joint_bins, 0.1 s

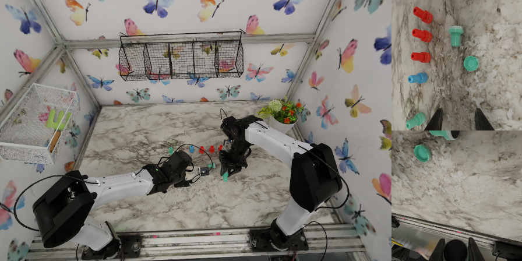R joints 26 99 75 -74 -21 27, 223 -128 117, -26 29 -92, -9 -96 -28, 25. L joints -52 90 47 -8 -8 42, 256 18 78, 50 -39 -77, -85 -9 -51, 38. Camera -101 -6 808, 62 -1 -78, -4 -100 -1

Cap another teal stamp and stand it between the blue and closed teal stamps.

128 128 128 128 128 128 0 118 128 126 133 118 130 102
